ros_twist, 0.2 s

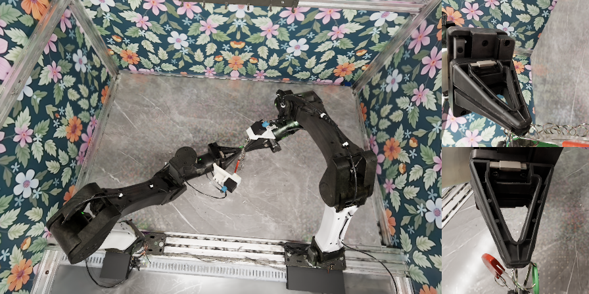R 305 -56 198, -39 78 -49, 90 43 -2, 1. L 286 -17 207, 48 -87 -12, -22 1 -98, 4. Camera -2 16 884, 41 2 -91, 7 -100 0

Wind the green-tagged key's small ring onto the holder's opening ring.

right_twist: {linear: {x: -0.003, y: 0.003, z: -0.001}, angular: {x: 0.00, y: 0.02, z: 0.01}}
right_gripper: {position: 0.000}
left_twist: {linear: {x: 0.003, y: 0.000, z: 0.002}, angular: {x: 0.00, y: 0.00, z: 0.00}}
left_gripper: {position: 0.002}
